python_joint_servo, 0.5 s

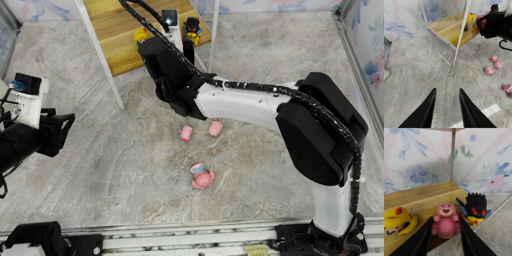R joints 48 117 82 14 49 16, 461 19 188, 97 -4 -24, -4 -100 0, 46. L joints 1 39 38 -35 17 13, 252 260 198, 77 -28 -57, -35 -94 -1, 45. Camera -41 -4 701, 45 -2 -89, -5 -100 0
right.servo_j([0.838, 2.041, 1.434, 0.245, 0.855, 0.286])
right.gripper.move(0.046)
left.servo_j([0.021, 0.673, 0.670, -0.614, 0.298, 0.219])
left.gripper.move(0.045)

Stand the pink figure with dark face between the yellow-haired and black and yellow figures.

right.servo_j([0.833, 2.072, 1.460, 0.290, 0.822, 0.260])
right.gripper.move(0.042)
left.servo_j([0.026, 0.681, 0.672, -0.621, 0.310, 0.228])
